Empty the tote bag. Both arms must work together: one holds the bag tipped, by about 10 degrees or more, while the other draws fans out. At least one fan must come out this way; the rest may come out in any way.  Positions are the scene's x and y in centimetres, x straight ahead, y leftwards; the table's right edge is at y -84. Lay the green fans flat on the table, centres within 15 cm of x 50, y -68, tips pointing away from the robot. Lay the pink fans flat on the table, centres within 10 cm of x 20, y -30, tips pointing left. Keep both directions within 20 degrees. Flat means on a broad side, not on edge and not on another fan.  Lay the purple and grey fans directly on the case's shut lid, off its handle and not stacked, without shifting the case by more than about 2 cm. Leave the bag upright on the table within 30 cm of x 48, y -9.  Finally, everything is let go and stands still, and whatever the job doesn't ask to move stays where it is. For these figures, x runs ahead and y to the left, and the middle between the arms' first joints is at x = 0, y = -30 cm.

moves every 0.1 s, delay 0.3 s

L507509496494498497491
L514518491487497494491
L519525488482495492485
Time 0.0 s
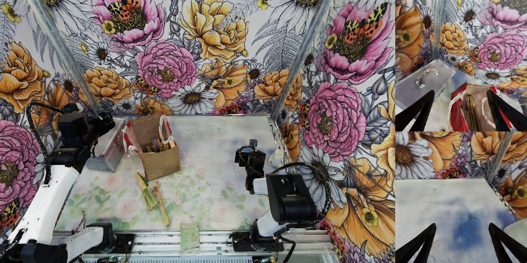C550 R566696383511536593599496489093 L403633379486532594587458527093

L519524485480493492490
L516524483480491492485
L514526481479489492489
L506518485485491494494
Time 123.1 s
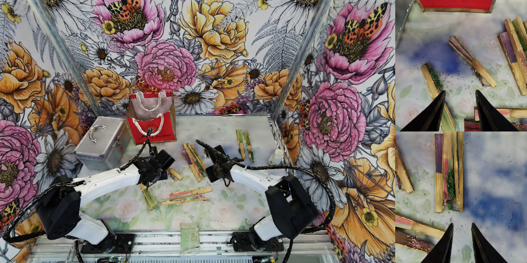C550 R518706356479589539588500547032 L454698354489586550598501520054

L504507514501470503500
L501507509501473504500
L499506505500477504500
L494502498499484505500
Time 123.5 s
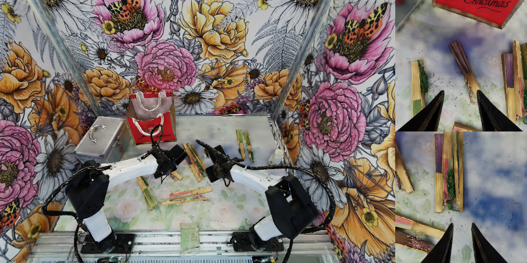C550 R518706356479589539588500547032 L459702363476585547588498548057

L494501497499487505500
L494500496498489505500
L496501499498489505500
L496502498498490506500
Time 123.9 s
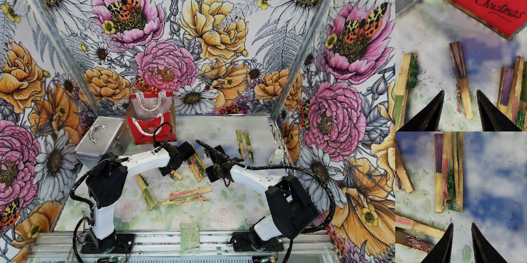C550 R518706356479589539588500547032 L461705367467584542576497565057

L495503498497490506500
L495502498497490506500
L494501496497492506500
L492500493497495506500
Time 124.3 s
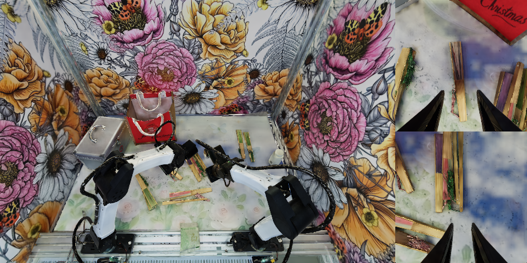C550 R518706356479589539588500547032 L463706369464584540569496572057

L490499491497497506500
L491498491497498506500
L491498492497498506500
L491498492497499507500
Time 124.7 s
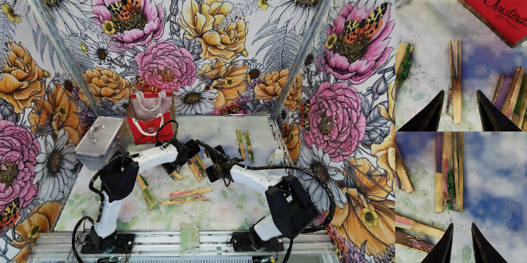C550 R518706356479589539588500547032 L464707371462584538564495576057

L492498493497499506500
L494499495497500505500
L496499496498500503500
L498500498
